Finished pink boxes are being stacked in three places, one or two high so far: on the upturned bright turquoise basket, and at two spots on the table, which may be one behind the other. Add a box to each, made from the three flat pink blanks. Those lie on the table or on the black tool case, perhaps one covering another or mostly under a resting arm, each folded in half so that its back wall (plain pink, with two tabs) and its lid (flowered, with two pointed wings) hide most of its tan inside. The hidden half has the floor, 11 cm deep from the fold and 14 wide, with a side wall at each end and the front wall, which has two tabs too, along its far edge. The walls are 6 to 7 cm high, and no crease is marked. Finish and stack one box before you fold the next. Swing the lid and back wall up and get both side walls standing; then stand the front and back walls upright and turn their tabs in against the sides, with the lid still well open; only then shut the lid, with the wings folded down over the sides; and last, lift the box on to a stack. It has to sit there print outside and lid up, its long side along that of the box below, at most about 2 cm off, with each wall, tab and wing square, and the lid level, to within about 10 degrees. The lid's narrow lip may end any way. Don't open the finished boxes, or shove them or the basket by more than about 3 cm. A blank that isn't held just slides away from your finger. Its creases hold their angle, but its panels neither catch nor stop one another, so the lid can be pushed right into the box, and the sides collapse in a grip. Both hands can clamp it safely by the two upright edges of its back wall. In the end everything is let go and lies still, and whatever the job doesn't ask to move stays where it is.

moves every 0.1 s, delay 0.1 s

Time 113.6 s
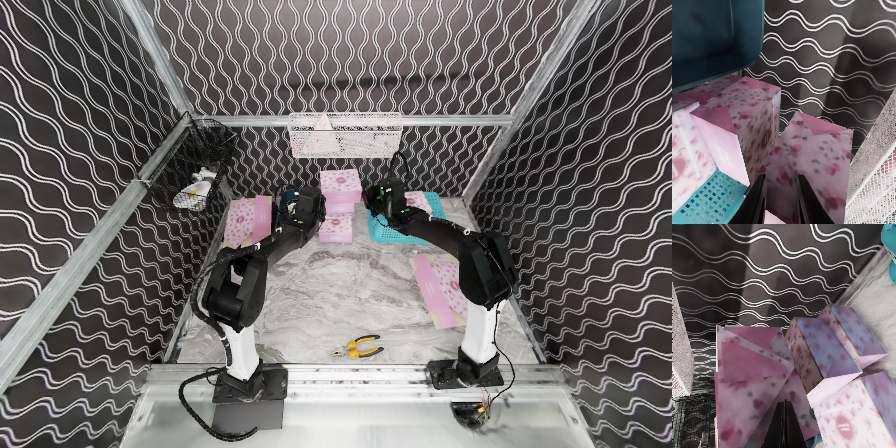C552 R525649407461538584536590476000 L486651401513538592489409539024

R474509502497487500500 L520499511499510497500
R474511500496487500500 L520501509498510498500
R474509498497488500500 L521500508498509498500
R474510496497489500500 L521501506498509498500
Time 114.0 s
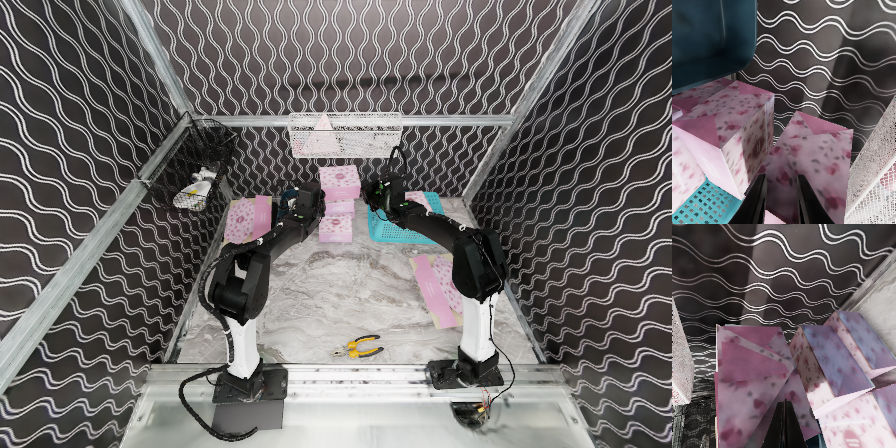C552 R524649412459538583536590477000 L485651405512538592489409539024

R474512493497489500500 L521502503498510498500
R473514493497489500500 L520505503499510498500
R473516493497489500500 L520507503499510497500
R473516493497489500500 L521507503499510497500
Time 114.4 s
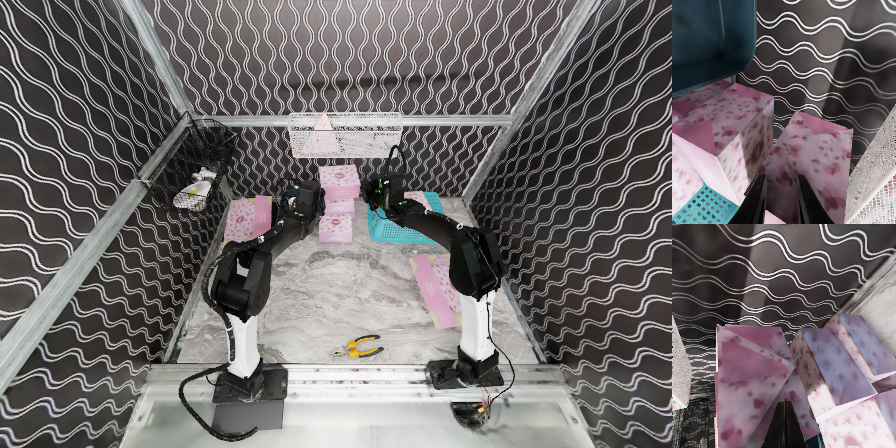C552 R524650413459539583537590476000 L485652407512538592489409540024

R474516492498489501500 L521507502500509497500
R474515491499489501500 L520506502500509497500
R474512491499489501500 L521504501501509497500
R474511490499489501500 L521503501501509497500
